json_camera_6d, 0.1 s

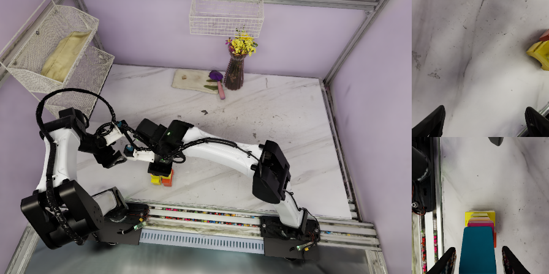R -166 101 745, -39 44 81, 8 -86 51, 51. L -315 50 784, 32 24 91, 60 69 -40, 80. Camera 832, 2 -50 -87
{"right": {"position": [-0.166, 0.101, 0.745], "rotation": [-0.918, -0.265, -0.295, 0.085, -0.857, 0.508], "gripper": 0.051}, "left": {"position": [-0.315, 0.050, 0.784], "rotation": [0.732, -0.677, -0.079, 0.600, 0.695, -0.397], "gripper": 0.080}}

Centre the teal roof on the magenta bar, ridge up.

{"right": {"position": [-0.165, 0.098, 0.741], "rotation": [-0.917, -0.265, -0.298, 0.085, -0.859, 0.505], "gripper": 0.051}, "left": {"position": [-0.315, 0.051, 0.784], "rotation": [0.731, -0.678, -0.080, 0.600, 0.694, -0.397], "gripper": 0.080}}
